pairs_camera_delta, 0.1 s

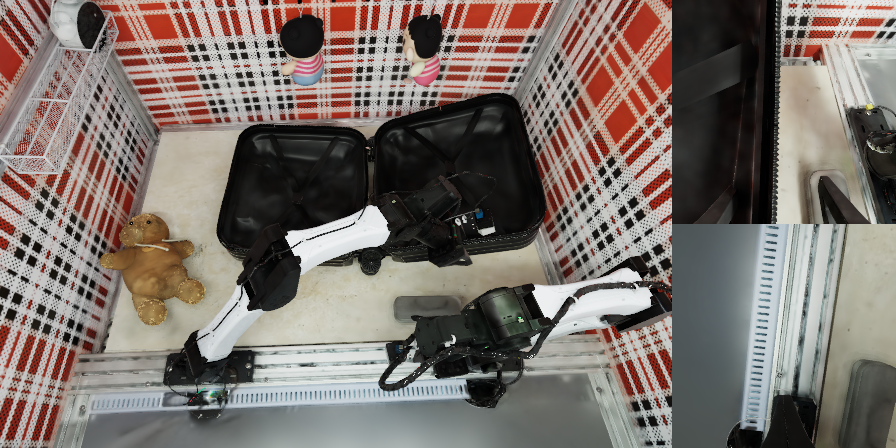R 165 265 750, -36 53 77, -17 -85 50, 0. L 284 60 844, 77 40 50, -5 82 -57, 49. Camera 930, -1 -50 -86

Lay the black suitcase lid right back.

R: position x=+0 y=+0 z=+0 rotation rx=+0.0 ry=+0.0 rz=+0.1 | L: position x=-20 y=-14 z=-3 rotation rx=+4.6 ry=+2.0 rz=-1.6 grip=+1
